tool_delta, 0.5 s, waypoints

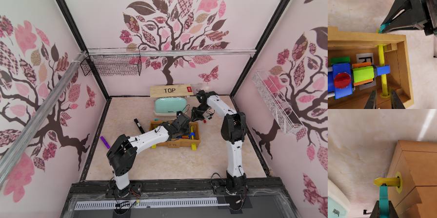R 198 795 544, -39 92 -10, 9 -7 -99, 10. L 136 739 432, 48 75 45, 87 -47 -13, 17. Camera 888, -1 77 64, 100 1 0

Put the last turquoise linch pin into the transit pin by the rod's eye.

R501500503500500498490 L500500500500500500499
